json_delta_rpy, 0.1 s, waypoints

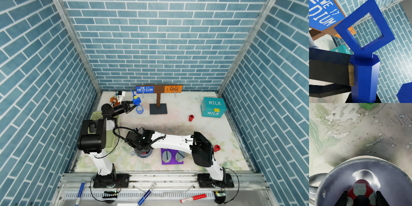R 171 132 82, 24 15 -96, 51 -86 -1, 36. L 400 171 250, 38 -92 11, -44 -7 89, 23. Camera -128 61 883, 64 -1 -77, 0 -100 1

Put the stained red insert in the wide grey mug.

{"right": {"position": {"x": 2.1, "y": -3.6, "z": -13.6}, "rotation": {"roll": 0.7, "pitch": 0.0, "yaw": -0.4}, "grip": 0.00}, "left": {"position": {"x": 0.7, "y": 0.1, "z": 1.0}, "rotation": {"roll": 0.0, "pitch": -0.4, "yaw": 0.0}, "grip": 0.00}}
